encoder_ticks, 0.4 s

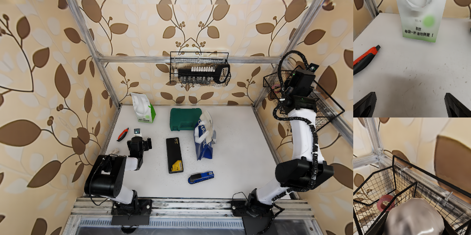R joints -14 95 109 -30 31 8, 443 -501 450, 68 -69 -24, -71 -71 2, 56. L joints -6 88 21 35 -12 -6, 367 311 73, 85 14 -51, 16 -99 -2, 94. Camera -117 71 888, 64 1 -77, 1 -100 -1
1888,3125,3292,1702,2395,2135,56,1983,3044,2287,2451,1907,1976,94

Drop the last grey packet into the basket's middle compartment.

1887,3117,3289,1704,2395,2135,16,1983,3044,2287,2451,1907,1976,94
